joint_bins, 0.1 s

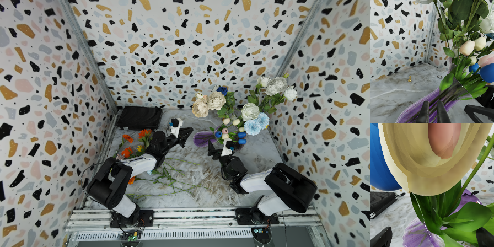R joints 42 87 15 77 30 4, 321 -134 191, 98 19 9, 20 -97 -13, 93. L joints -30 90 41 52 27 -14, 353 18 255, 56 -83 6, -82 -53 21, 6. Camera -130 61 881, 64 -2 -76, -2 -100 1

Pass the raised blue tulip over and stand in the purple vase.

121 123 124 128 121 128 255 125 135 131 135 125 127 15
